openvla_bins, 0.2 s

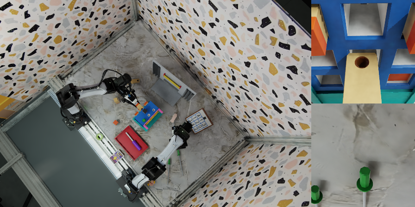R 144 286 1404, 7 55 83, 98 -18 4, 35. L -120 4 1383, 67 68 31, -68 72 -13, 25. Camera 1508, 0 -16 -99

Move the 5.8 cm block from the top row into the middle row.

128 128 128 128 128 128 98 128 128 128 128 128 128 0
